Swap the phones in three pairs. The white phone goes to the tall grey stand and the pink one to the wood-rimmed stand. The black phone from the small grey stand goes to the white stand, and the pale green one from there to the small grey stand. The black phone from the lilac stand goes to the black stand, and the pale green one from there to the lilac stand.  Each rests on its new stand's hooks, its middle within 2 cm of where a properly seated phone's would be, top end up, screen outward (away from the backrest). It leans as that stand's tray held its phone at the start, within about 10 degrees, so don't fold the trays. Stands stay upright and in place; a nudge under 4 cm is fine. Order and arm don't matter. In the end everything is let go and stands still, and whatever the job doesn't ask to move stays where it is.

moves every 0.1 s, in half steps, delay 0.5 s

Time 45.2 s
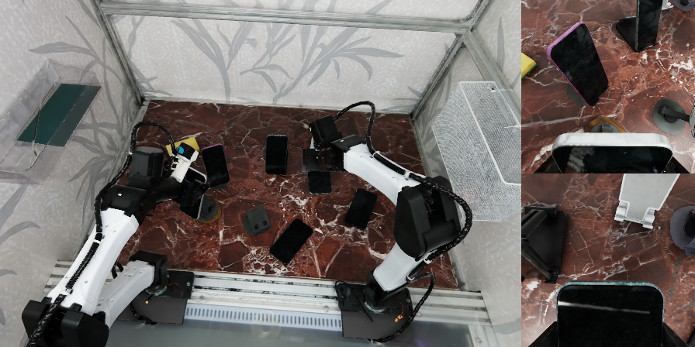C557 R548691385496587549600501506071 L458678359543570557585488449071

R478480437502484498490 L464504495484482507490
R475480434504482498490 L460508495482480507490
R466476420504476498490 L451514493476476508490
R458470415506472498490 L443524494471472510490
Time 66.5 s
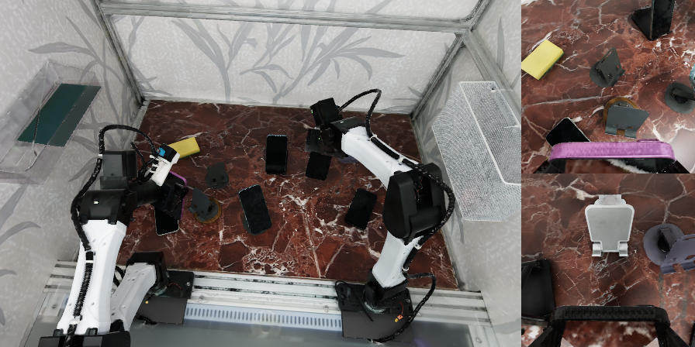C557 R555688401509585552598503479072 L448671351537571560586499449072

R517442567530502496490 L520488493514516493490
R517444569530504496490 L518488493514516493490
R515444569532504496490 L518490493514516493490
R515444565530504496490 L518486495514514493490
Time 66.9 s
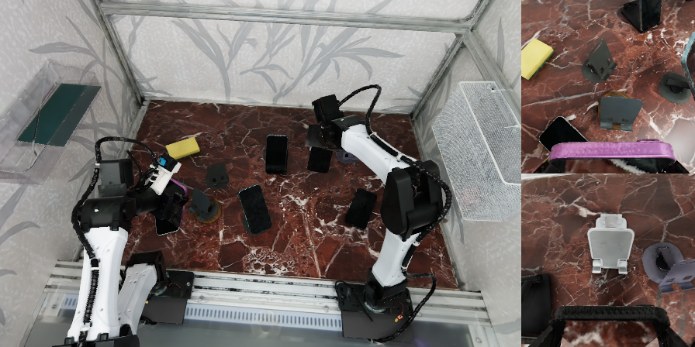C557 R556687407510582557598501481072 L448674348541570558582499443072

R514444559528504496490 L518484497514514493490
R516444555528504498490 L518480499512512493490
R514446553526506498490 L516478501512510493490
R514446551526506498490 L516478503512508493490
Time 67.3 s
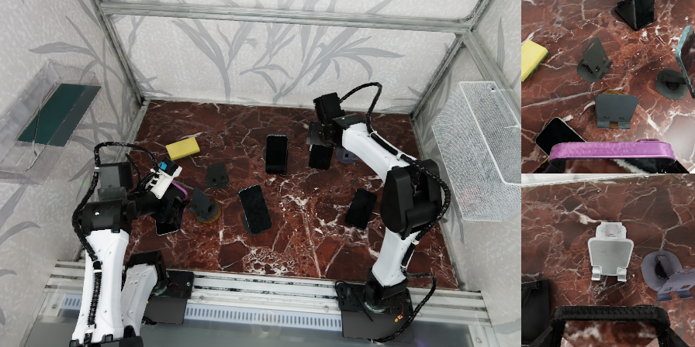C557 R557686409510580559598500483072 L449675346543570557580500440072

R513448549526506498490 L516478503512508493490
R513448547524506498490 L512480505512508495490
R511452543524506498490 L508484505510506497490
R506464532518504501490 L505488508508504497490
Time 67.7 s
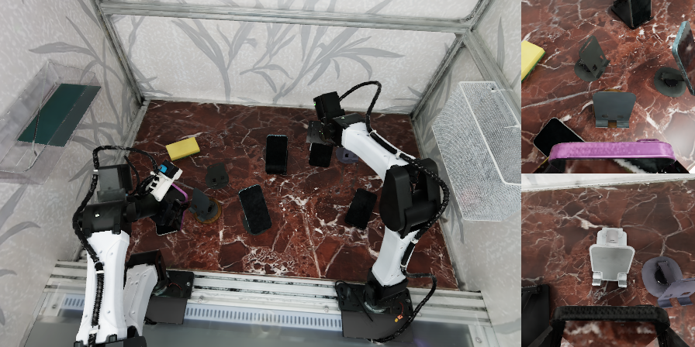C557 R557686411510579560599500483072 L449676346544570556579500438072

R501482518510502501490 L503490508506502500490
R499494508 L500492506
R498498504 L498496504
L498496502
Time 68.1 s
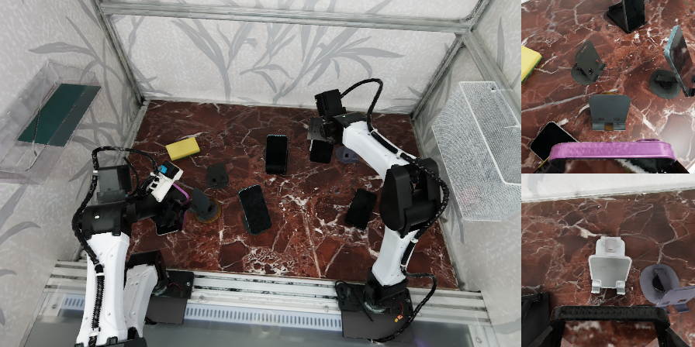C557 R558682414511576564598500482072 L450675345547567557577499436072

hold
hold
hold
R503512520500500500490 L506502530502492500490
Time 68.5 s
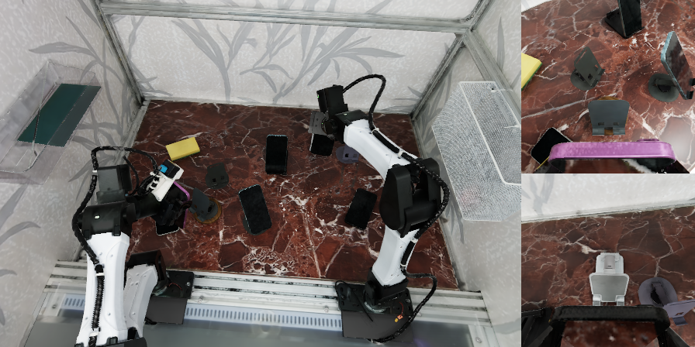C557 R559679417512572568598501481072 L451674346549565558576500435072

R507524542502502498490 L516508557504488500490
R507528546 L517510565504484500490
R510530551504502498490 L519524571500482498490
R510520555506502498490 L523526571502482498490
R508512560508502499490 L527526566504486500490
R508512556510502499490 L528528558504490500490
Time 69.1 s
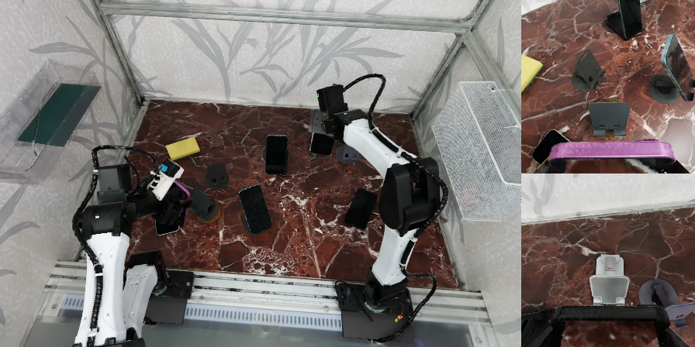C557 R559680420513572568598501480072 L454672348551564558574502433072

R507518538508502499490 L515526549504488500490
R504522528 L509526539504488500490
R501524514 L502524528504490502490
R500522506500500498490 L497522520502490502490
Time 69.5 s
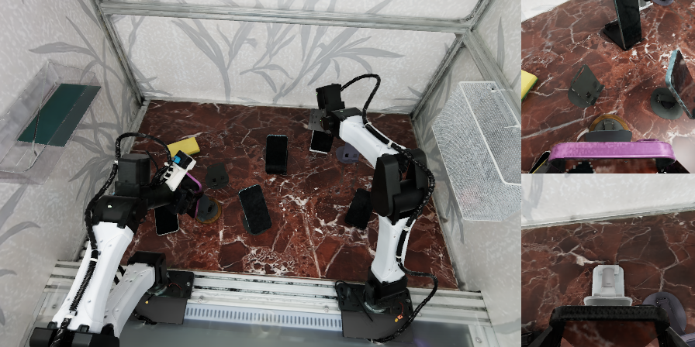C557 R561686427515572568598500479072 L459675355551564558575500433072

R500520498 L495518514502492502490
R502526494 L493518513502492502490
R501528492 L493520509500492504490
R501522492 L492518505500494504490
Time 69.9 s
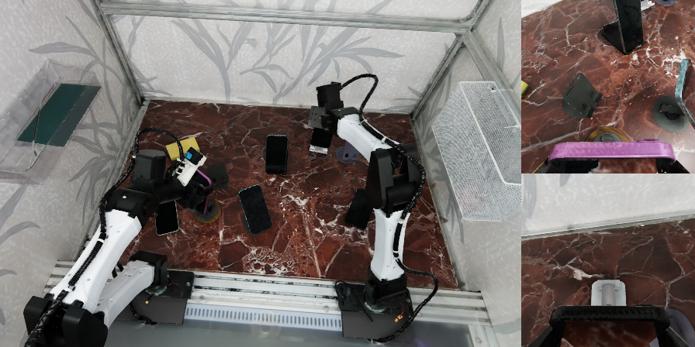C557 R562690433516570570597501478072 L464680360552564557575499434072

R501516492498500498490 L492514503500494502490
R502506494500500500490 L490514501
R502504494 L490512499
R500504494 L492510501
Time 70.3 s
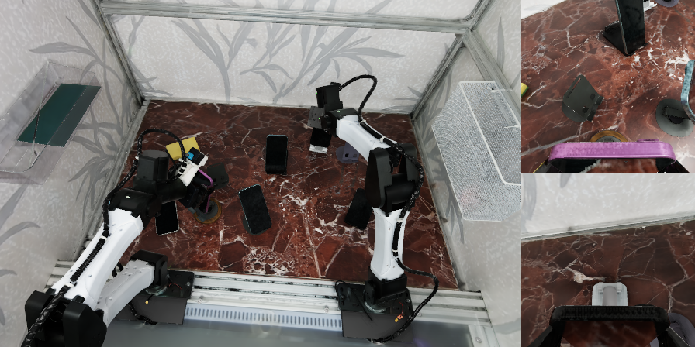C557 R562690434515569571598501478072 L464681361551563558575499434072

R502504494 L494508500
R502504494 L494510500
R500506494 L494512500
R502506494 L492510503
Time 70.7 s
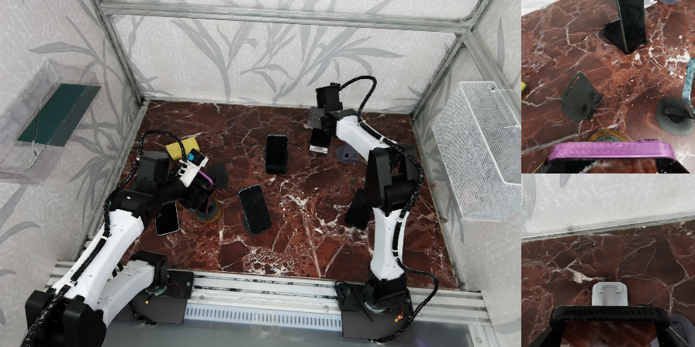C557 R562690434515569571598501478072 L464682361551564558575499434072

R502506494 L492510503
R502504494 L494504504
R500498496 L496500504
R500494498 L498498504
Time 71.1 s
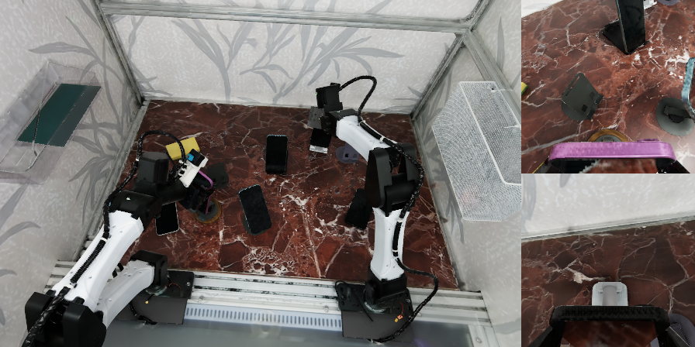C557 R562690434515569571598501478072 L464682361551563558575500434072

R500492498
R500492498
R500492498
R500492498
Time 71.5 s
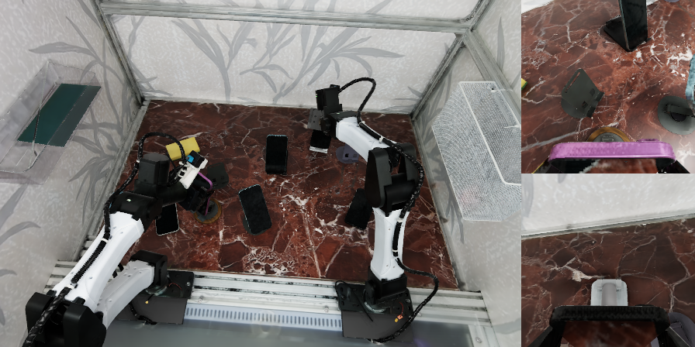C557 R562692434515569571598501478072 L463683360550564558576500435072

R500492498
R500494498
R500494498
R500494498
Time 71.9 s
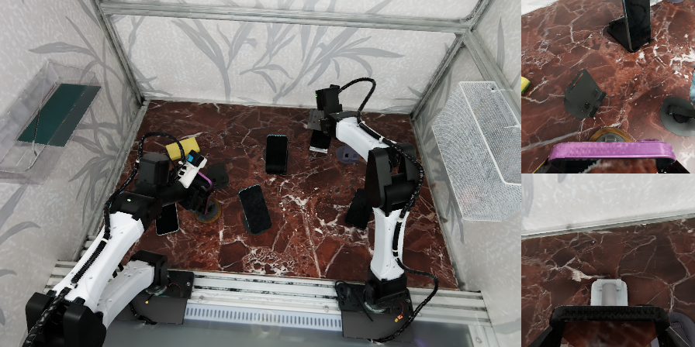C557 R562692434515569571598501478072 L463683361549564559577500436072

R500494498
R500494498
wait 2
R500504498
R500504498
R500504498
R500504498
R498512498 L500506498502502500490
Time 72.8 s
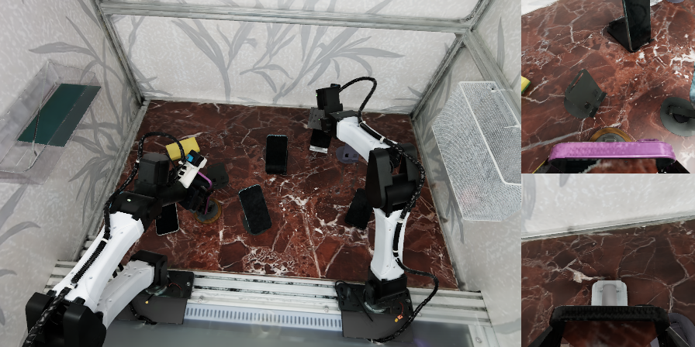C557 R562691434515568571597501478072 L463683361549564559577500436072

R498520498500500500490 L500512498
R494518496 L498520496
R488512497504498502490 L497526492502504498490
R492504503506500502490 L497524492502504500490
R500504504 L500518494500504500490
R498506504504500500520 L504508496502504500521
R498504504502500500520 L504504498502504500521
R494504502502500502518 L504504498502504500519
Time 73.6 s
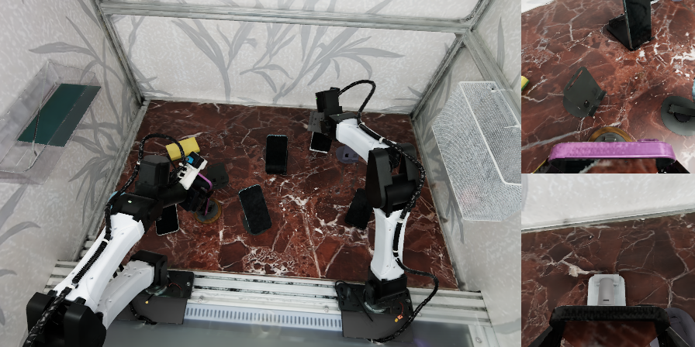C557 R563694432516570570597500478072 L463686360549564559577500436072

R496506502 L501512492
R494508502 L501516490494504500500
R494512500 L501516488494504500500
R489516483494498500500 L496516472488506503500
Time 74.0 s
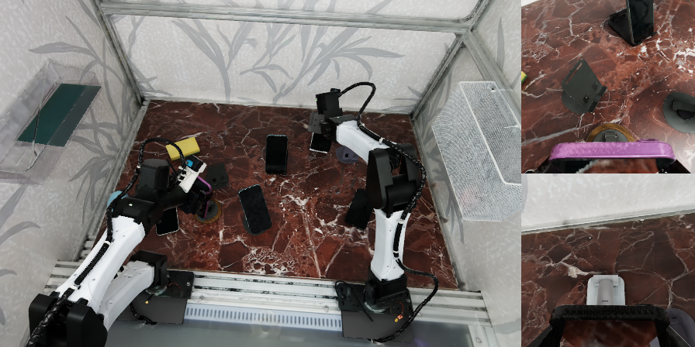C557 R563694432516569571597500477081 L462687360549563560577500437081

R484520465488498501500 L487514457484506503500
R482506447486498501500 L474500444482504503500
R482484437486498501500 L463484434482502503500
R473462434488498501500 L460484447474492506500
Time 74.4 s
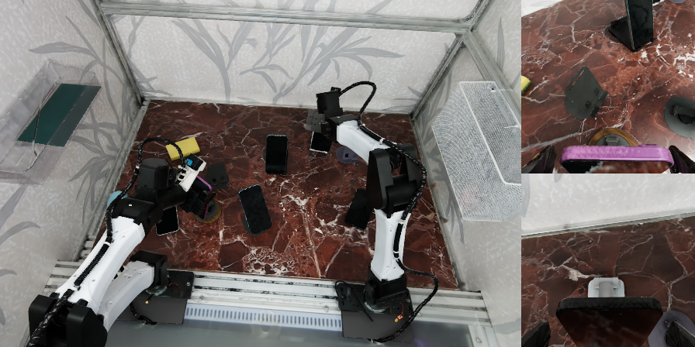C557 R563693433516568572597501477090 L462686361550562561577501436091

R467452434490498501500 L461488461467484508500
R470470446490498499500 L474502472468484508500
R468474448492498499500 L469512480467482508500
R468474450492498499500 L461510485468478508500
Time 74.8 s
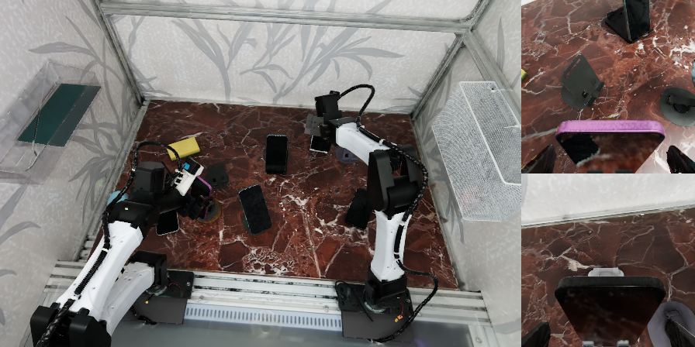C557 R561694427516570569598500478090 L459687356549565558577499436091

R462462451494498500500 L457500491468474508500
R471470460 L465496492476480506500
R465468458496498500500 L464502495474480506500
R457470457498496500500 L458506497472478506500
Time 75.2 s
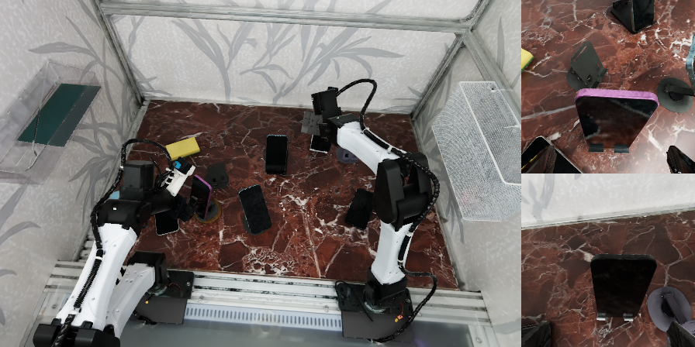C557 R556684421513569571598502480090 L455684352545570555580496440091

R449466453 L456506499470476508500
R436474448498494500500 L454510501470476508500
R434486446498494500500 L454512501470476508500
R441494452498494500500 L454512503470476508500
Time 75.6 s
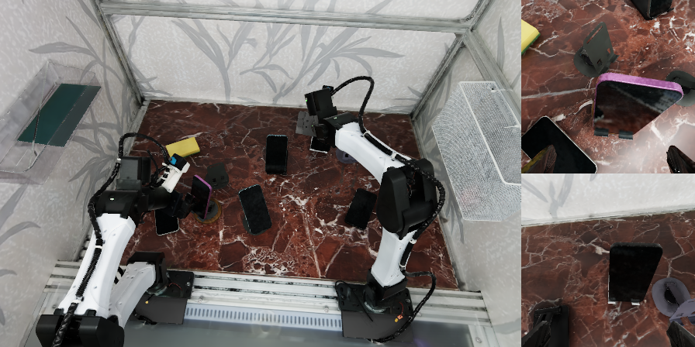C557 R550677415511569571598502482090 L450684353538577551585491449091

R441514452496494498500 L454514503468474508500
R442534450492496497500 L454516501467474508500
R444550452490496495500 L452516499465472508500
R445562454490496495500 L450520501461470509500
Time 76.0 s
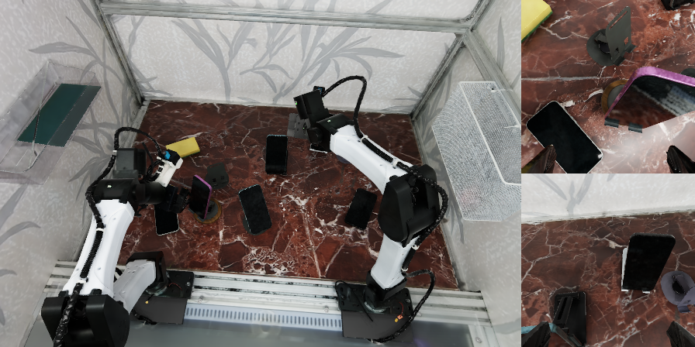C557 R540672408507568573599503487090 L444686355532584545590488459091

R447570458487496493500 L446524504455466511500
R456570467489498493500 L448530504451462511500
R462564477492500495500 L450532503449460514500
R479560487491502493500 L454530501449460514500
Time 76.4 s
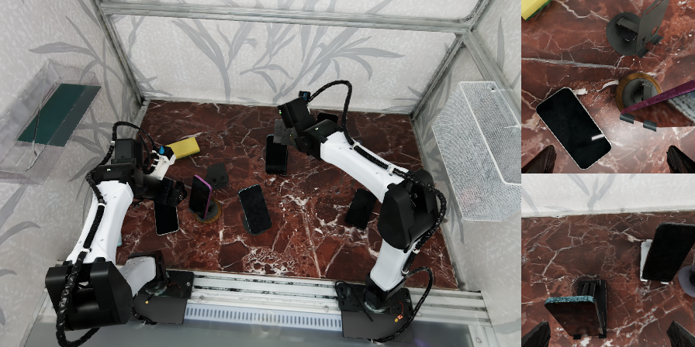C557 R530671402503567574600505492090 L439689357526589537594485469091

R492552497491502493500 L456530501447458514500
R498542500493502492500 L462530499447460514500
R498538500493502492500 L468526494451462513500
R500540500493502492500 L475520486457468511500
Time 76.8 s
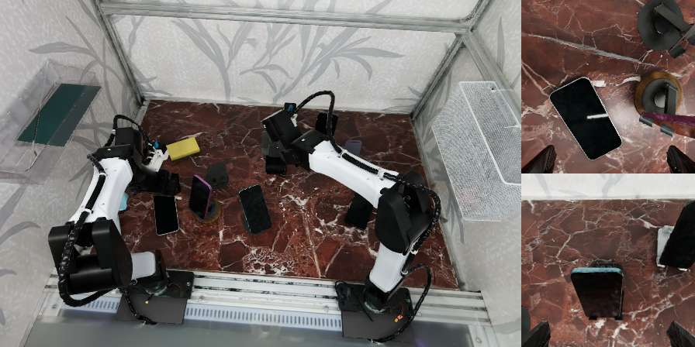C557 R522676395500569572600504497090 L432693362519595523598484484091

R500540500491502493500 L483514481461472511500
R498534498494502494500 L486510479463476511500
R498524498494500496500 L488510479465480508500
R500508496 L488508477467482508500
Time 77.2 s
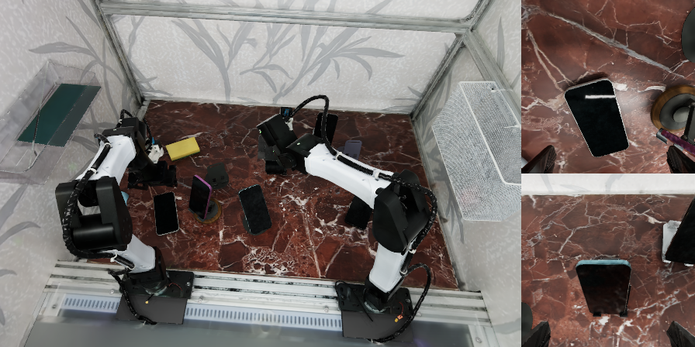C557 R520678394500569572600504497090 L427699367513599506599487504091

L492504472470486508500
L492504472470486508500
L492504474468486508500
L494504474470490506500
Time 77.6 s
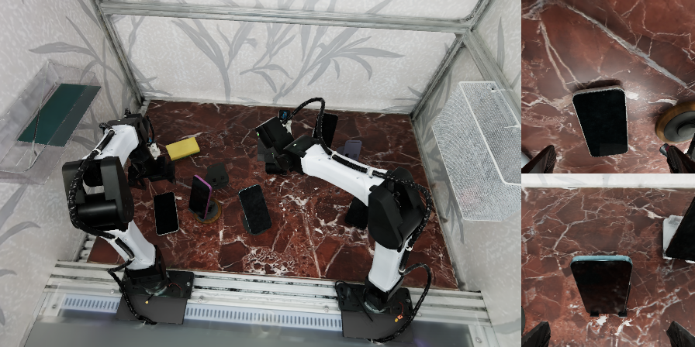C557 R520682394502571570600502496090 L425702370510599496598491517091

L496502470474492506500
L497496464476496506500
L497492464478496506500
L497494464478498506500
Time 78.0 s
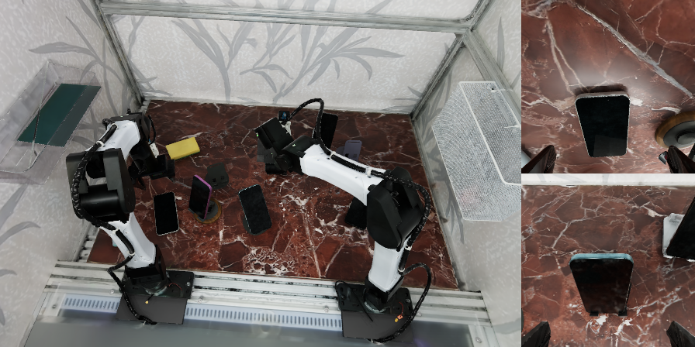C557 R520683394502571570600501495090 L424704372509599491597493524091

L496494466480498505500
R498496502 L498494468482498505500
L498496472484498503500
L500498478488498501500
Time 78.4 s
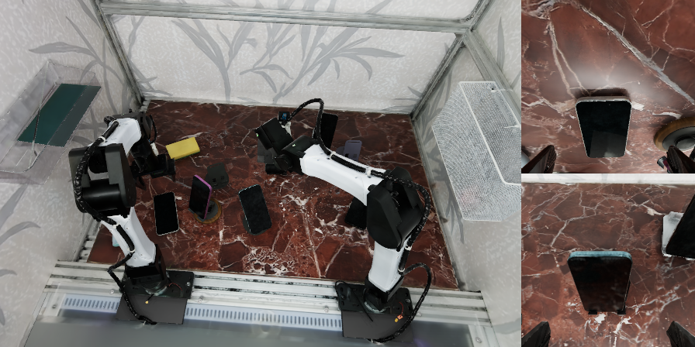C557 R520683394503572569600501496090 L423705373509599488596494527091

L501498484492500501500
R498496502 L501500492
hold
hold
